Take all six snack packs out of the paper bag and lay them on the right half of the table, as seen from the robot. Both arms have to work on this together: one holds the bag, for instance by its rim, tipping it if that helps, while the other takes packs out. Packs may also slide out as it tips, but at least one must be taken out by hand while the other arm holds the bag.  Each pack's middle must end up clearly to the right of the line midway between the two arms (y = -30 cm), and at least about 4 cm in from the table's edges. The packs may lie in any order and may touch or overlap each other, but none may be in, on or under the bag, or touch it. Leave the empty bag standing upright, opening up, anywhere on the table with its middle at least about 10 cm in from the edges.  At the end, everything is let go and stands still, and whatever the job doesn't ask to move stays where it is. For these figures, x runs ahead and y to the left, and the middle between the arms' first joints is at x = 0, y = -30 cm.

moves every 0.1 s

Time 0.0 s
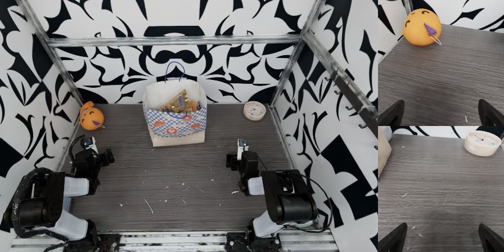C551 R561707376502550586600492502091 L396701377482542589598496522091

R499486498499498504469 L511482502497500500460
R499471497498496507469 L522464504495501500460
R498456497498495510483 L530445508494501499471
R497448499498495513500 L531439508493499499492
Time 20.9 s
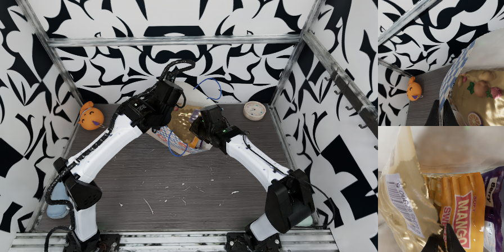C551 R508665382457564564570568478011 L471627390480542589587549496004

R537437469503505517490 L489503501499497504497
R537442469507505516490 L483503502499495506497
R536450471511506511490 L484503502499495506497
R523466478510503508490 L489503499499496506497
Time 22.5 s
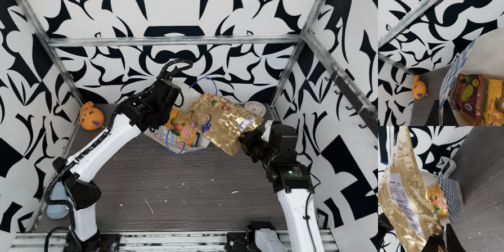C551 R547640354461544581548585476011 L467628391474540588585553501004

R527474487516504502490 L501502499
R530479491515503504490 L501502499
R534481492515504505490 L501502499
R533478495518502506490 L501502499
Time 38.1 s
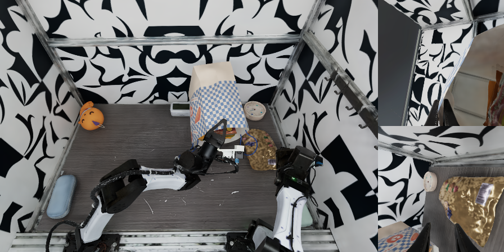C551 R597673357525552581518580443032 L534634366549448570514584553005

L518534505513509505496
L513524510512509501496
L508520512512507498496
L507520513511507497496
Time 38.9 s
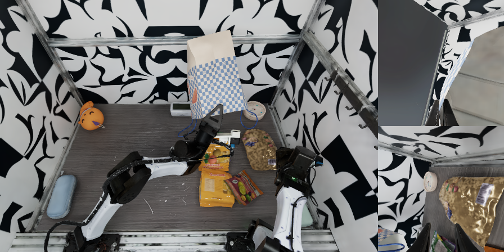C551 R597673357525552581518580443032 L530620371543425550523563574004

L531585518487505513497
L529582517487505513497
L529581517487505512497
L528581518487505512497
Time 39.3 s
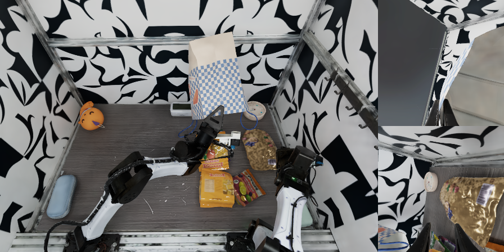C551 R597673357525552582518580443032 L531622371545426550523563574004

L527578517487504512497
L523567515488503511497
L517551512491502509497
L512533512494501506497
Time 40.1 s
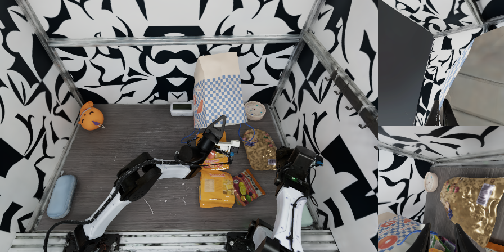C551 R597673357526552582518581443032 L535639376551433554521570568004

L505498514501499503497
L507503512500500504497
L508507511499500505497
L509509509498499505497
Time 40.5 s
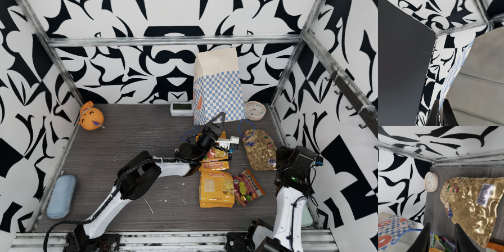C551 R597673357526552582518581443032 L535637378550431552522569570004

L509507507497499505497
L509506507497499505497
L509506507497499505497
L509507506497499505497
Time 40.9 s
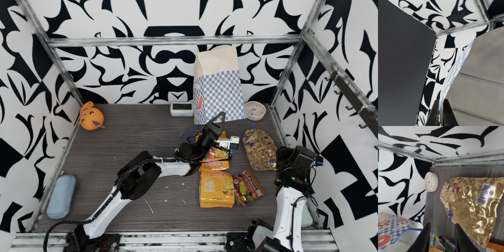C551 R597673357526552582518581443032 L535636378550430552522568570004

L509509507497499505497
L509512507496499506497
L508512506497499506497
L506510505497499505497
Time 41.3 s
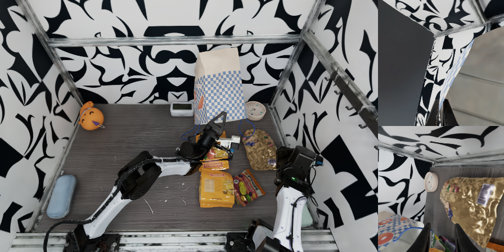C551 R597673357526552582518581443032 L536638379552433553520570569004

L504506503498500503497
L501503501
hold
hold
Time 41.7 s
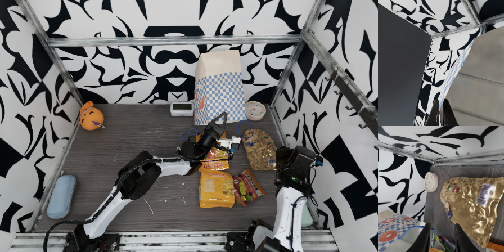C551 R597673357526552582518581443032 L537639379553435554518571568004

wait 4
L499499499
L499497499
L499497499
L499497499
L491475507495498497497
L483454515490496496497
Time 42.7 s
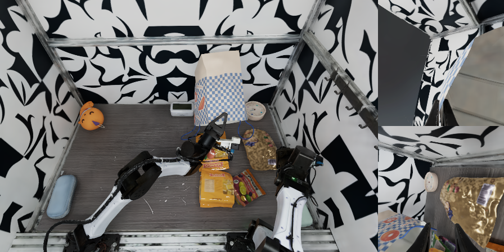C551 R597673357526552582518581443032 L537640380554437556517573566004

L473437523483494494497
L472438519487494493497
L466433521484493491497
L464448525480492491497
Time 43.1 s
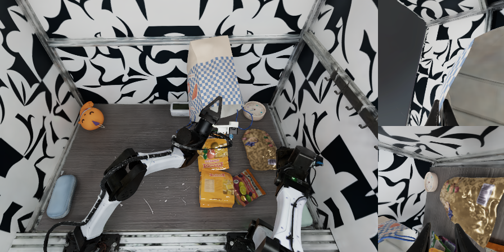C551 R597673357526552582518581443032 L530623386547442566518580558004

L463458531474492492497
L457464531474491490497
L452467528475491488497
L460474520481492489497
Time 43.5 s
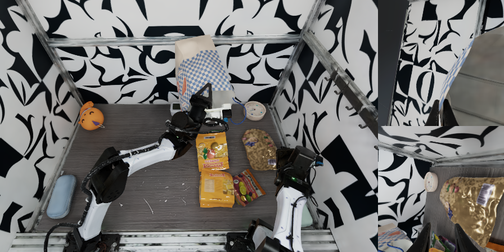C551 R597673357526552582518581443032 L519616395537457582519590539004

L460484516482493489497
L458491514481494489497
L461493510483495489497
L453490506483494488497
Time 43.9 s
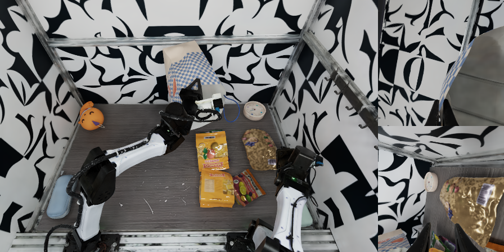C551 R597673357526552582518581443032 L509615400529469591523594525004

L450489503483493487497
L454491500484494488497
L452486498485494487497
L450485496485493487497
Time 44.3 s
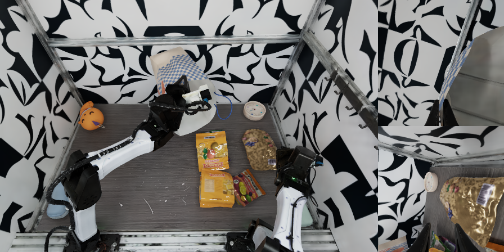C551 R597673357526552582518581443032 L496613401521480596531594512004

L451486496484493487497
L448487496484493487497
L447488496483493486497
L451487496485493487497
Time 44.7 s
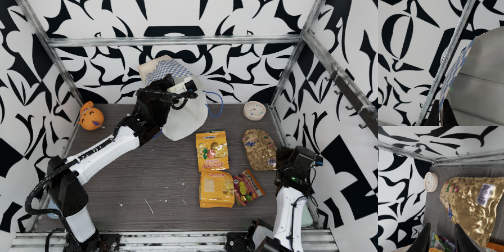C551 R597673357525552582518581443032 L482612402513495599539592500004

L451485498485493486497
L450485500485492485497
L455487500486493486497
L455490503485493485497
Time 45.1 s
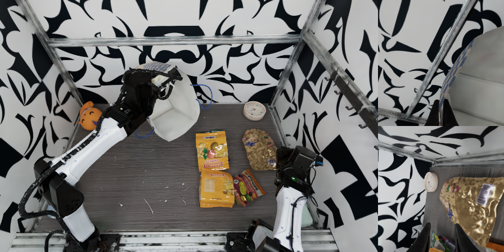C551 R597673357525552582518581443032 L468610405504508600549587491004

L457494505484493485497
L465496505486494487497
L466508509483493487497
L467523512479493488497
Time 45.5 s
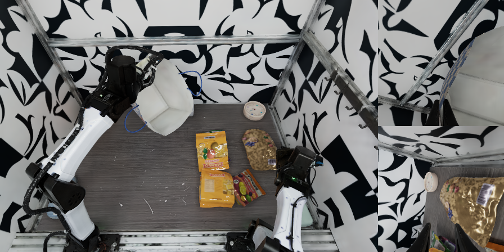C551 R597673357525552582518581443032 L455605408498518598562578487004

L475527510481495490497
L470529506480493489497
L467528502480492487497
L474519500485493488497
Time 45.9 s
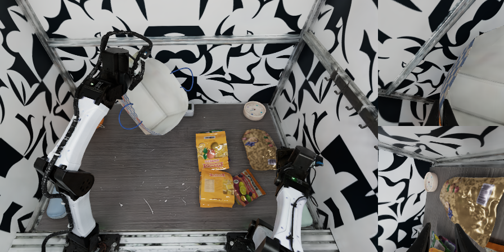C551 R597673357525552582518581443032 L445610412494534594570568480004

L470524497484491487497
L469531495482491487497
L476526496485492488497
L473532493485491487497
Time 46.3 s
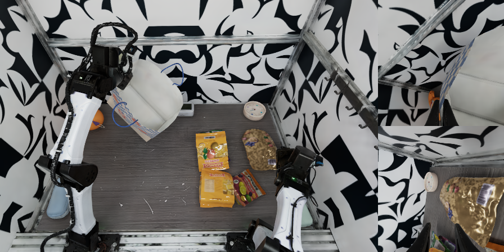C551 R597673357525552582518581443032 L435616413490546588579557478004

L474537489484490486497
L479532489486492487497
L477528485488491486497
L477528483489490485497
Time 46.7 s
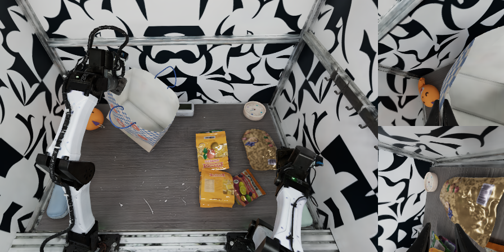C551 R597673357525552582518581443032 L427628412489561579586545477004

L480526483490491486497
L480520481493491486497
L481517479495491485497
L483518477496490485497
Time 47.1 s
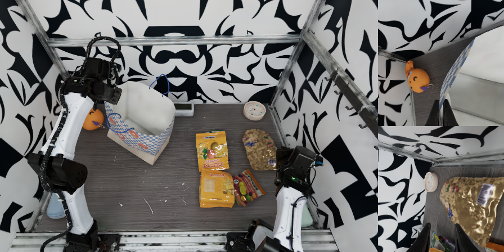C551 R597673357525552582518581443032 L420643407490573568593532480003

L484517480497490484497
L489518484498491485497
L492518486498493487497
L495515487498494489497
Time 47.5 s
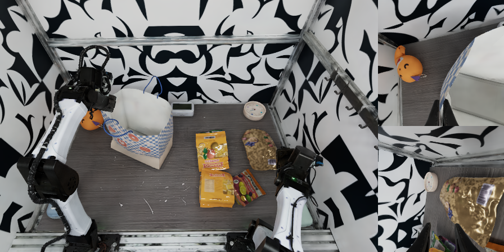C551 R597673357525552582518581443032 L415651403493577563597519487004

L499507490499496493497
L500505491499497494497
L499504491499497495497
L498505490499497496497
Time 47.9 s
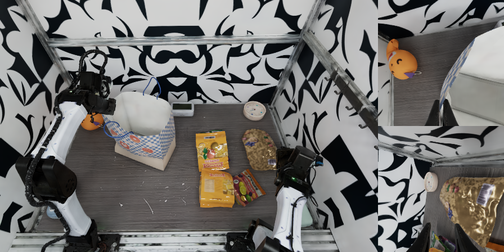C551 R597673357525552582518581443032 L415656402496579561599513489004

L497504489499497497497
L497503490499497497497
L497503490498497498497
L496504490498498498497
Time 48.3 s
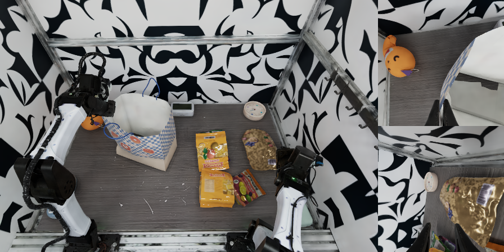C551 R597673357525552582518581443032 L415658401497579561599510491004

L496506490498498498497
L497505490498498498497
L497505491497498499497
L498504492497498499497
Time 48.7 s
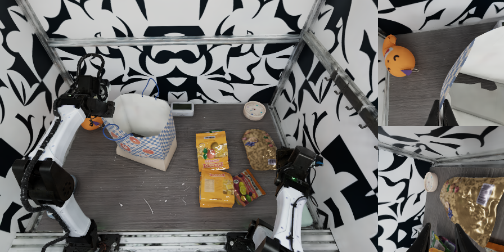C551 R597673357525552582518581443032 L414658400498579561599510491004

L498504492497498499497
L498504492497498499497
L498504492497498499497
L498504493497498499497
L498504493497498500497
L499504493497499500497
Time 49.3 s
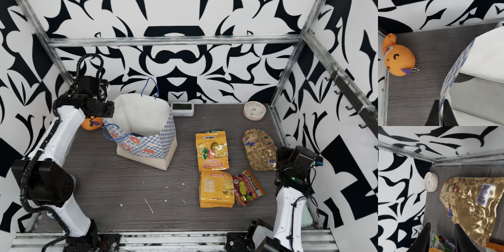C551 R597673357525552582518581443032 L414658400498579562599508493004

L499504494497500500497
L499504494497500501497
L500503495497500501497
L499503495497500501497
L500503495497500501497
L500503496
L500502497
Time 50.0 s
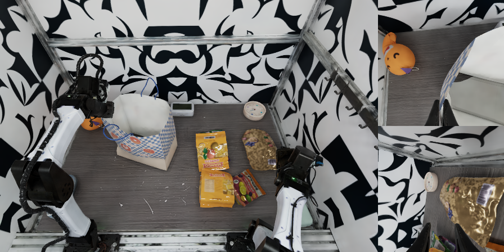C551 R597673357525552582518581443032 L414658399498579561599508493004

L500502497
L500502497
L500502498
L500503499
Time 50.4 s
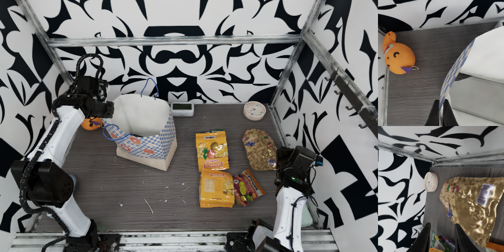C551 R597673357525552582518581443032 L414658399498580561599508493004

L500503499
L501503500
L500502500
L500503500
L500502500
L501502500
L500502500
L500502500
L500502500499500500533
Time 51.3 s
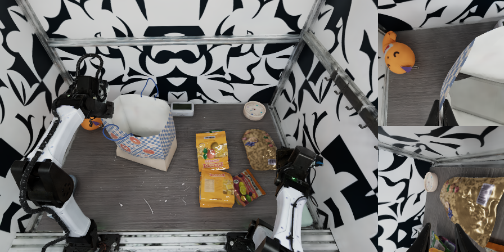C551 R597673357525552582518581443032 L414658398497581559599508493008

L500502500499500500533
L500499505502500500523
L501491514508500499500
L501489516509500499500
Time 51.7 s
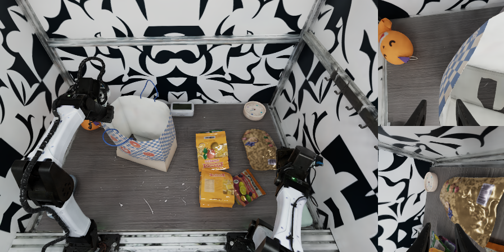C551 R597673357525552582518581443032 L414661394497585553599508493035

L501489516509500499500
L501470512508501499500
L500452507507501499500
L498436501506501499500
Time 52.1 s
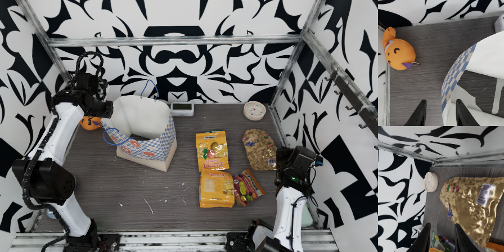C551 R597673357525552582518581443032 L414653398497581558599508493035

L496433492505500499500
L488452476505500497500
L482475467505500496500
L480488464505501495500
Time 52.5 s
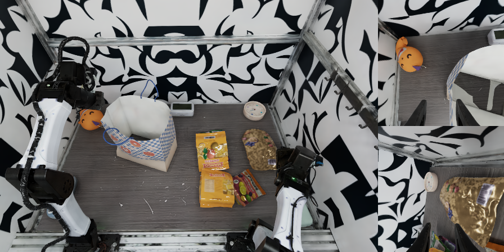C551 R597673357525552582518581443032 L410642392498579561600507495035

L488481477508501496500
L494470487514502496500
L496471491515503496500
L494476489513503496500
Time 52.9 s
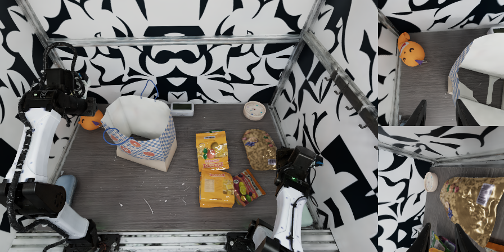C551 R597673357525552582518581443032 L406640386500577564600504495035

L493474491513502496500
L496473494513502497500
L498475495513502497500
L498477494512502498500
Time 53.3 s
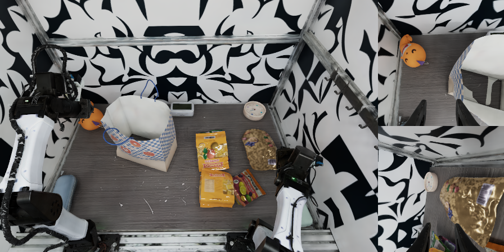C551 R597673357525552582518581443032 L404638383502573568600501496035

L497478494511502498500
L497476494511502498500
L498477496511502498500
L500479497510502499500
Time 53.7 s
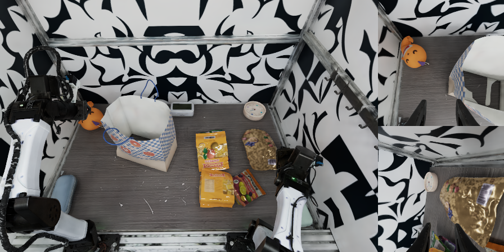C551 R597673357525552582518581443032 L402637381503571570600500496035

L501481499509502499500
L501481500508502500500
L501482500508502500500
L501482500507501500500
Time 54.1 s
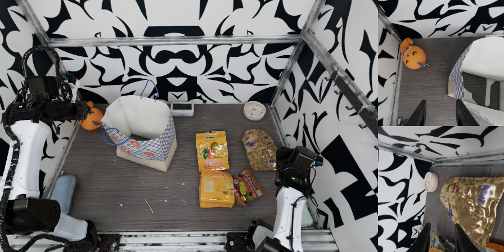C551 R597673357525552582518581443032 L403635381504569572600500495035

L500484499507501500500
L501488499505501500500
L500493500
hold
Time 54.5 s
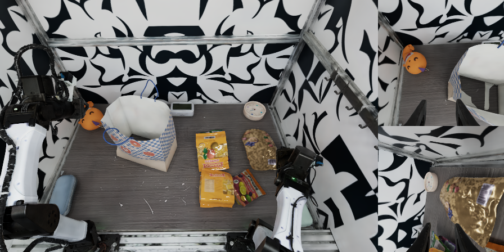C551 R597673357525552582518581443032 L403631381505565576600500494035

L500503501
L500503501
L500503501
L500503501
L500503501
L500503501
L500503501
L500503501
L500503501
L500503501
L500503501
L500502501
hold
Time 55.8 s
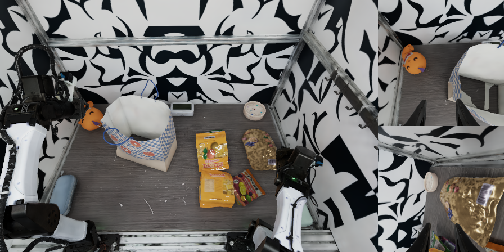C551 R597673357525552582518581443032 L403632381505565576600500494035

hold
hold
hold
hold
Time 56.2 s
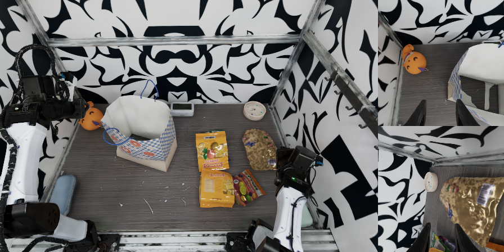C551 R597673357525552582518581443032 L403632381505565576600500494035

hold
hold
hold
hold
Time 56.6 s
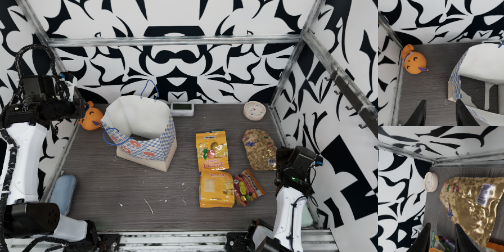C551 R597673357525552582518581443032 L403632381505565576600500494035

done
